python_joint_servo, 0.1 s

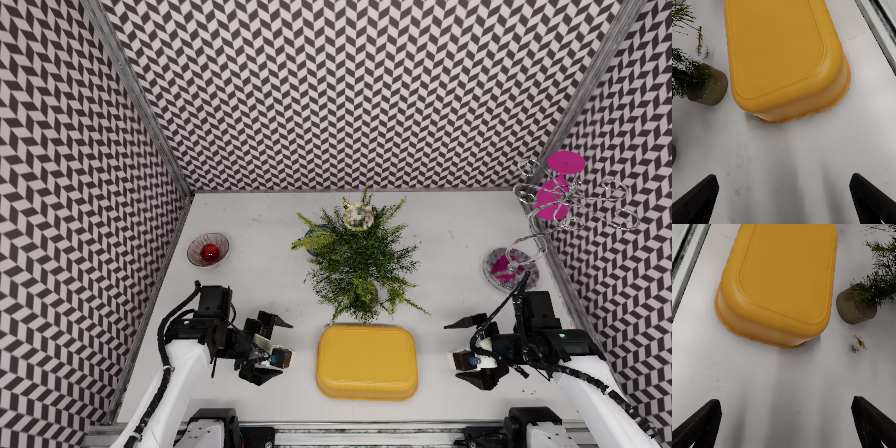R joints 2 50 33 -55 -41 -101, 162 -190 111, 22 66 -71, 89 16 42, 93. L joints 0 57 35 -55 43 107, 171 188 108, 16 -68 -72, -89 22 -40, 93. Camera -95 52 881, 62 2 -78, 0 -100 -2
right.servo_j([0.028, 0.869, 0.578, -0.956, -0.715, -1.763])
right.gripper.move(0.093)
left.servo_j([-0.001, 0.993, 0.608, -0.952, 0.754, 1.870])
left.gripper.move(0.093)

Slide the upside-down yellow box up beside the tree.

right.servo_j([0.023, 0.870, 0.576, -0.970, -0.714, -1.761])
right.gripper.move(0.094)
left.servo_j([0.003, 0.994, 0.611, -0.955, 0.745, 1.876])
left.gripper.move(0.094)
